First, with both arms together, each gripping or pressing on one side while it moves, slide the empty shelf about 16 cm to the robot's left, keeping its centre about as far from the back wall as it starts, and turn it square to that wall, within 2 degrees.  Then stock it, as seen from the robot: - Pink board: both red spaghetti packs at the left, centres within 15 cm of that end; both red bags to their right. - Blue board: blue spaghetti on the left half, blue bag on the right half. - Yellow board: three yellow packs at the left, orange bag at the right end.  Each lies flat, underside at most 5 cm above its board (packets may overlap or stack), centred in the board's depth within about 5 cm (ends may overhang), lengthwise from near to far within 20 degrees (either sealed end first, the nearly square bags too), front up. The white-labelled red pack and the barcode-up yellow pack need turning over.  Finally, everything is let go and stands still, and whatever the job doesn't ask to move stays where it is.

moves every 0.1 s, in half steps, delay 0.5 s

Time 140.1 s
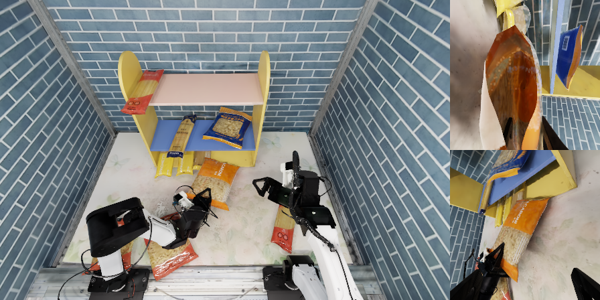C550 R538671350446553566574566508093 L487699360528523593510403521030

R504564454460500494500 L504496501
R504562454461500496500 L504496501
R502560455461500498500 L504496499
R503554457466500499500 L504496499
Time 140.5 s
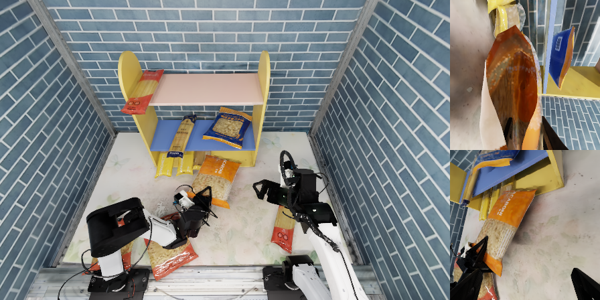C550 R540672348454562563583555507093 L488697361529519594506402518030

R502544461470500499500 L504498499
R501536466477500499500
R501528472481500500500
R501522478485500501500
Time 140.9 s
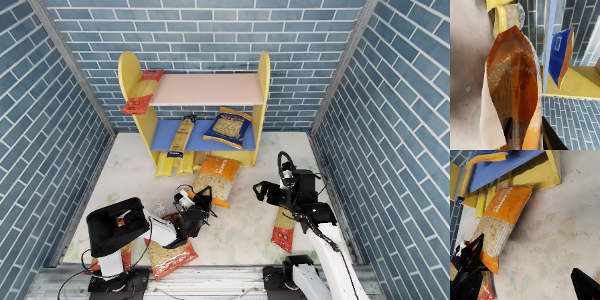C550 R540674347455565562585553506093 L488696361529519594505402518030

R499516484489500499500
R499510490494500500500
R499506496
R499504498
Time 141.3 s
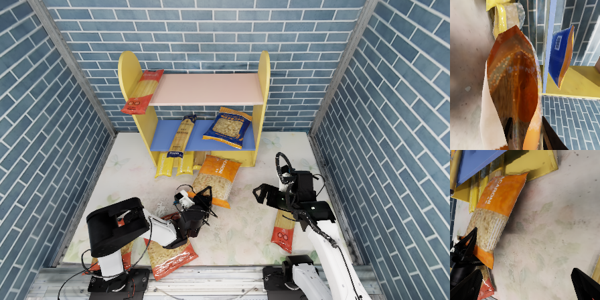C550 R541678344456570556585553501093 L489696361530519594505402518030

hold
hold
hold
R498502501 L505494515504494499490
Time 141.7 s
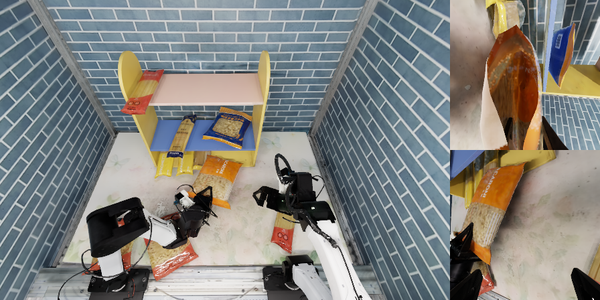C550 R541679342456573552585552499093 L489696360531519593505402519030

R498500501501500502500 L514490531505490496490
L530492559509480495490
L538508584508472497490
R499496503 L538534601506466504490
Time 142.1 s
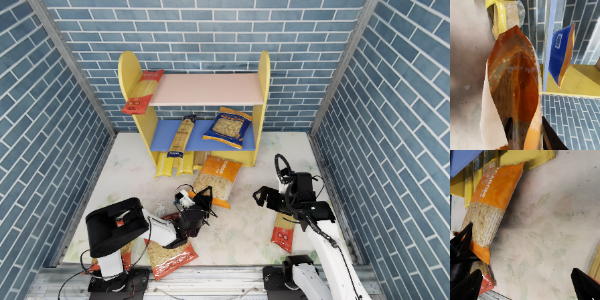C550 R541680342456573552585552499093 L489696360531519593506402519030

R499496504 L532548603503464508490
R499496504 L530552602503464508490
R499496503 L529552600501466508490
R499496503 L526556597499470509490
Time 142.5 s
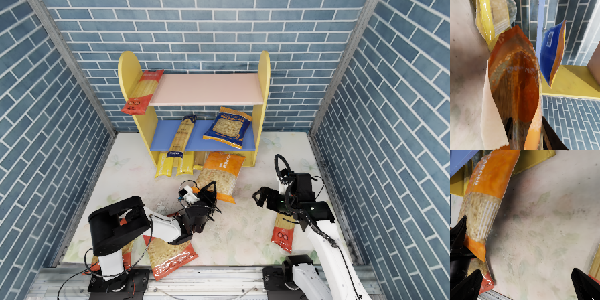C550 R541680342456574551585553498093 L495691366529514595500401515030

L523560596497476509490
L515570590491482511490
L511580583487486513490
L504588568484490514490
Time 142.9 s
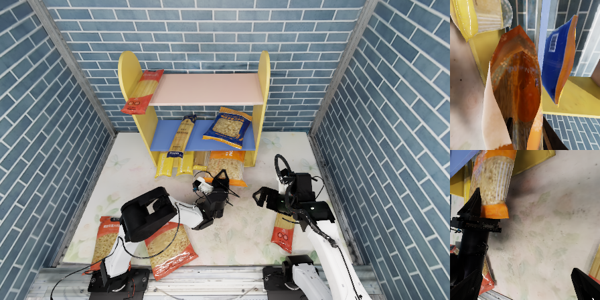C550 R541680342456573551585553498093 L504694382514510598497401511030

L504594558482492515490
L502594544479496513490
L502590537478498511490
L497578524482500510490
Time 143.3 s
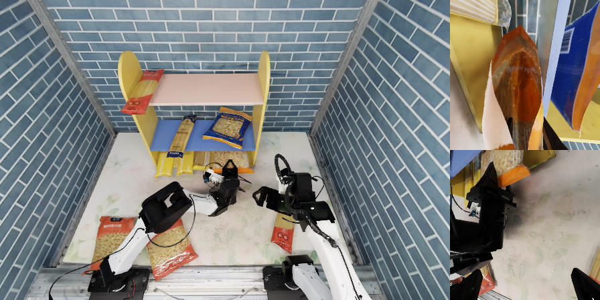C550 R540680342455573552585553498093 L511697398504508600494400508029

L495568516486500509490
L492560509490498508490
L494554506491498505490
L493548504493498504490
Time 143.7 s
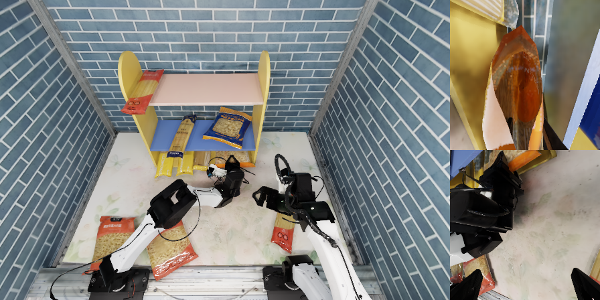C550 R540680342455573552585553498093 L513703407500512599497401512029

L491544503493498504490
L491544503493498504490
L491544503493498504490
L491540503495498504490
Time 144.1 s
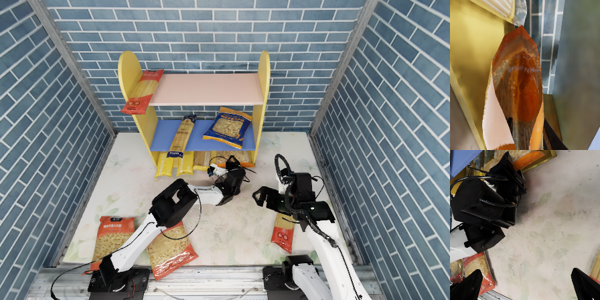C550 R540680342455573552585553498093 L513706409500516599499401516029

L492530503495498504490
L492528501496498506490
L493526498494500508490
L493526498494500508490
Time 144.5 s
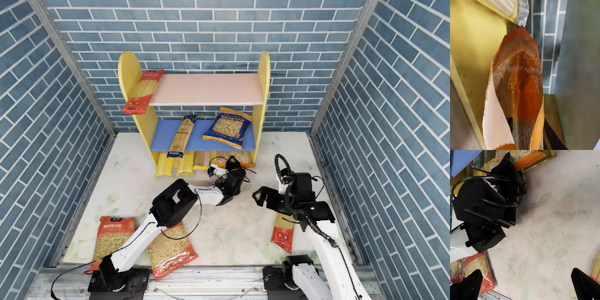C550 R540680342455573552585553498093 L513708409500517599499401517029

L493524498494500508490
L493524498494500508490
L493522498494500508490
L493522498494500508490
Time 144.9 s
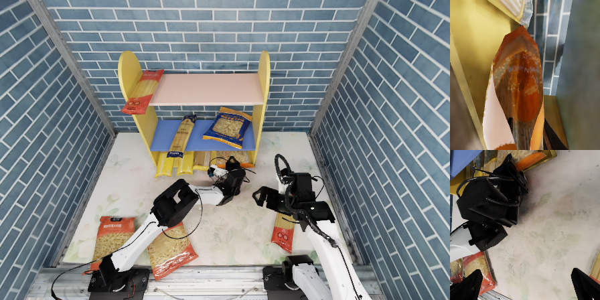C550 R540680342455573552585553498093 L513709410500517599497401517029

L493522498496500508490
L495522497496500508490
L495522497496500508490
L495520497494500508490
L495518497494500508490
L495520497494500508490
L495518497494500508490
L497526497490504508540
L501534496484510509540
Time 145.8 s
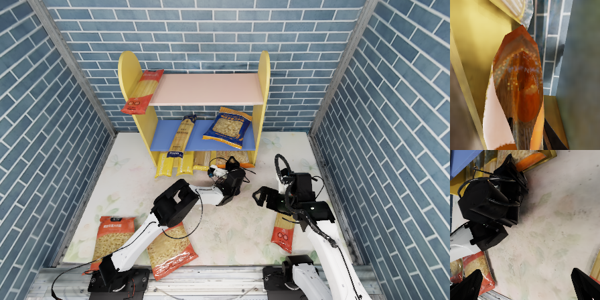C550 R540680342455573552585553498093 L513709410500517599497401517029

L503538495475518508540
L511528494472524503513
L512538492462530506508
L513544487458532506500
L513552481452534508500
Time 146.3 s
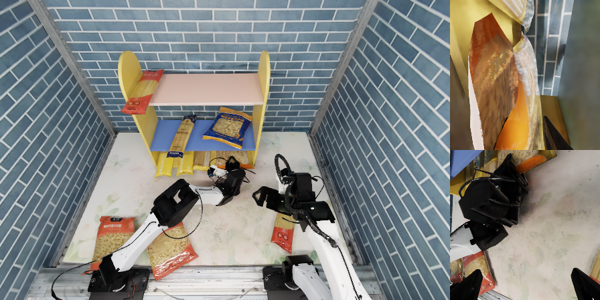C550 R540680342455573552585553498093 L512711410499518598499402518050

L512556473448536509500
L513558458441540513500
L515560442432542518500
L515558425431540521500
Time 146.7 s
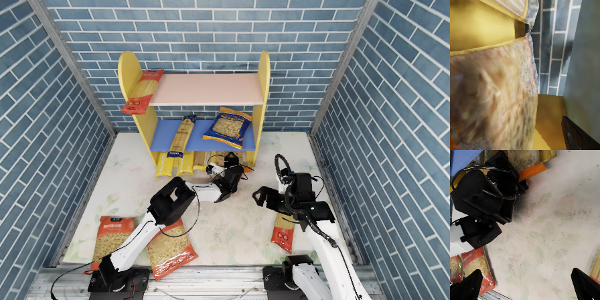C550 R540680342455573552585553498093 L512710412505525597501403525077

L514554409430538523500
L507552382444528521500
L507524367464516512500
R498500501 L501500346474510511500
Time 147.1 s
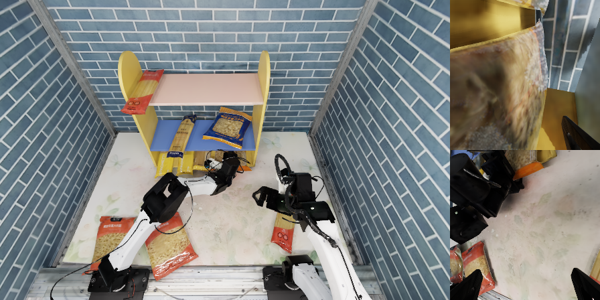C550 R540680342455573552585553498093 L512711413517540590506408540078

R496500499 L511474336479508507500
R480502496496496508500 L503450339480508509500
R461502492494492513500 L488428348482508510500
R425508483487480525500 L427418356475512519500
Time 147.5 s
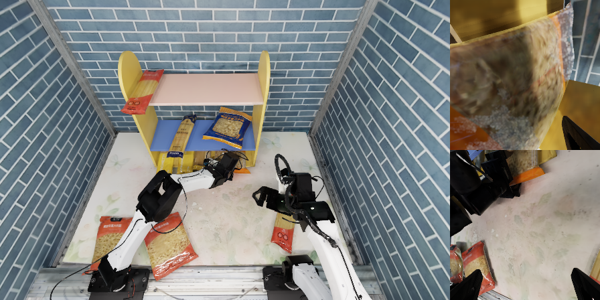C550 R540680342455573552585553498093 L511714406523561576519421558078

R394516474482472533500 L372414357466518526500
R374524468477466537500 L341424350459522530460
R369528466473464539500 L332440349456524532460
R369524468473464540500 L334462342453524530460
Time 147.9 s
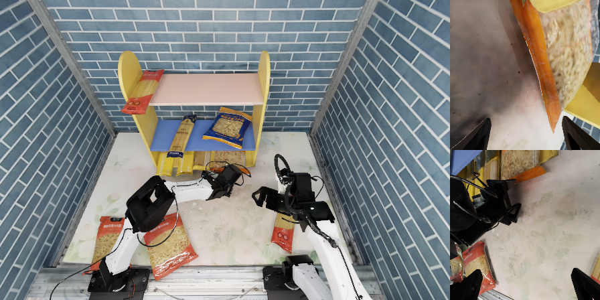C550 R539680342454573551584554499093 L510715382521573566531432566078

R370518469476464542500 L335478332451526531460
R367510466478464543500 L335490325451524529470
R367506466479462545500 L336496323450522527494
R369504466477462546500 L340502321449520523500
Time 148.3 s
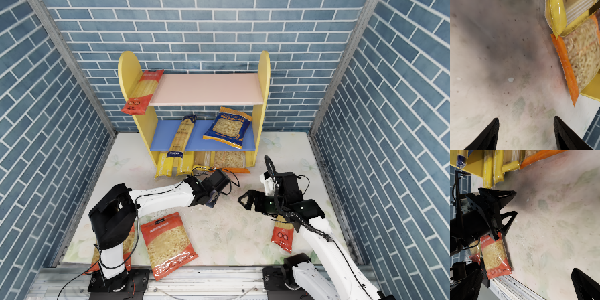C550 R523681337437568536575565508093 L490703361513584552546448572050

R370504465477462546500 L343506320449520523500
R377508465478464541500 L364508337453516518500
R385514464478464537500 L382508354459514516500
R419520472481474525500 L420504398471508508500
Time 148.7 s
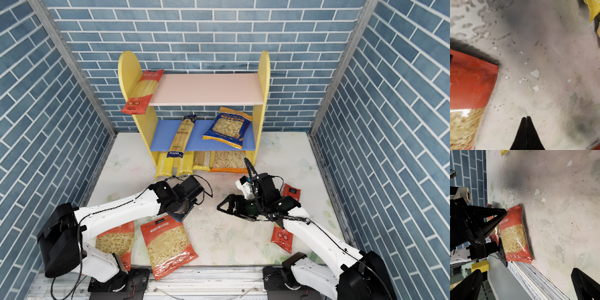C550 R503686332420559512561579512093 L463699338503595532561473575000

R446520482486484515500 L450502432482504504500
R468498494494492513500 L475500462490500501500
R480488498499494509500 L487500473492498501500
R489488499500496506500 L493500479494498500500
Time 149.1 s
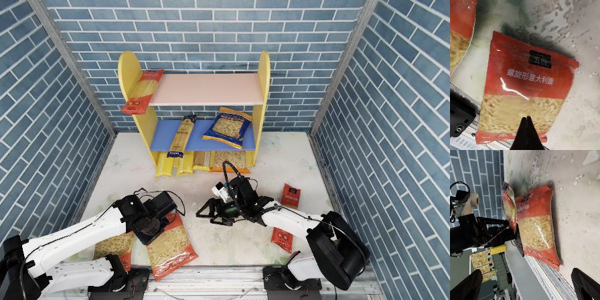C550 R483691327411545488544589510093 L440699315496599512569494572000

R493492498 L496500480493498498500
R494498496 L496500482493498498500
R496500495 L496500482493498498500
R497500497 L495500485
